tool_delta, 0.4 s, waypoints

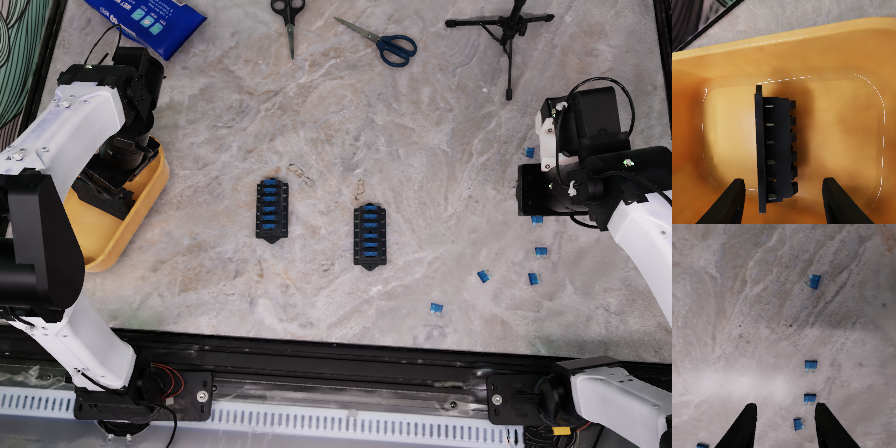R 262 722 278, 0 95 32, 100 0 1, 39. L -370 778 330, -47 88 -7, 43 30 85, 53. Camera 845, -3 95 31, 100 3 0

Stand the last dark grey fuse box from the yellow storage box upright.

R500500500500500500501 L489496538514493504501
